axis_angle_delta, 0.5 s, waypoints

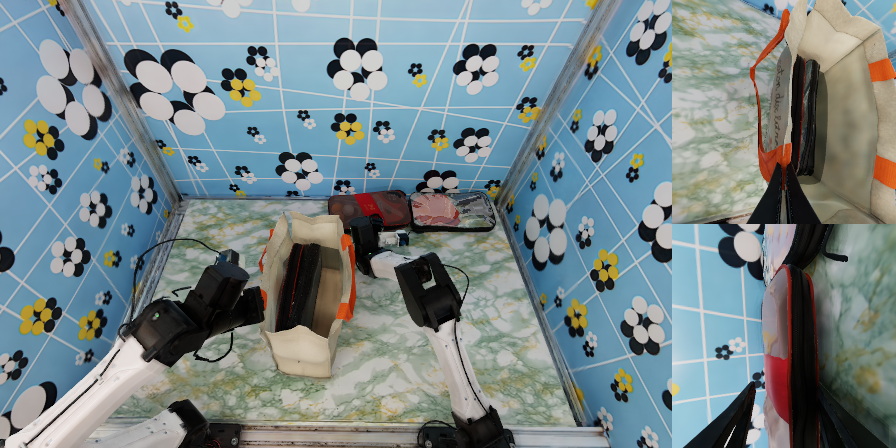R 609 -130 36, 90 -26 -36, -38 -1 -93, 60. L 228 158 242, 59 -28 -76, 4 -93 37, 3. Camera -101 -17 914, 63 1 -78, 2 -100 -1

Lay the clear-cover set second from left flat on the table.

right position: -6.3 0.4 3.3; rotation: 0.14 0.67 0.73 9.4; gripper: 6.2
left position: 0.0 0.0 -0.1; rotation: -0.36 0.48 -0.80 0.5; gripper: 0.0
